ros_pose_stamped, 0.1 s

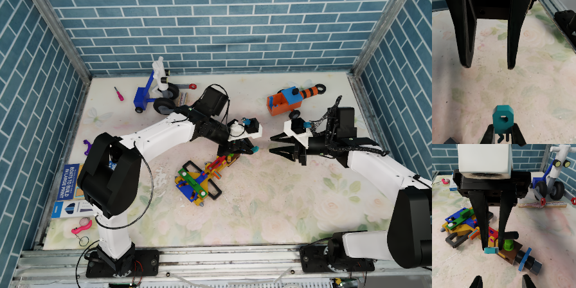R 287 -136 172, 21 93 -30, 98 -20 7, 35. L 289 -69 145, -16 -81 -57, -98 20 -1, 16. Camera -100 31 833, 51 0 -86, -2 -100 -1
right_pose: {position: {x: 0.2871, y: -0.1363, z: 0.1723}, orientation: {x: -0.612, y: -0.525, z: -0.474, w: 0.353}}
right_gripper: {position: 0.0346}
left_pose: {position: {x: 0.2893, y: -0.0688, z: 0.1447}, orientation: {x: 0.560, y: -0.687, z: 0.296, w: 0.356}}
left_gripper: {position: 0.0159}

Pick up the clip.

right_gripper: {position: 0.0348}
left_pose: {position: {x: 0.3007, y: -0.0734, z: 0.1505}, orientation: {x: 0.543, y: -0.688, z: 0.320, w: 0.360}}
left_gripper: {position: 0.0000}
